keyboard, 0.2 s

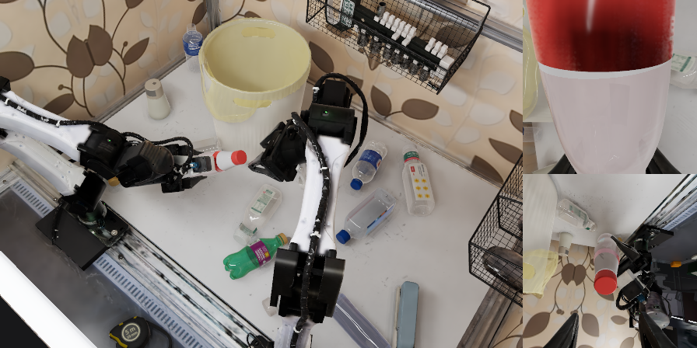R 2 745 564, -65 68 34, -41 7 -91, 50. L -137 885 642, 68 54 50, 13 58 -80, 47. Camera 1065, 0 82 57, 100 0 0

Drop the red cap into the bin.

R> a9 f11 w8 i2 q2 l1 x1 L> r1 x43
